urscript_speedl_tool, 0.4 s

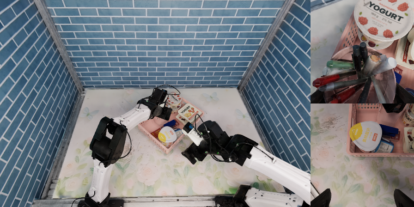R 167 693 329, -41 82 40, 69 0 72, 92. L 41 764 579, 25 80 55, 91 -1 -41, 92. Camera 874, 1 77 64, 100 -1 0

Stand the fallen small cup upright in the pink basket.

speedl(in_tool([0.000, 0.000, 0.000, 0.00, 0.00, 0.00]), a=5) # right
rq_move(0) # right
speedl(in_tool([0.011, -0.022, -0.132, 0.00, 0.00, 0.00]), a=5) # left
rq_move(0) # left
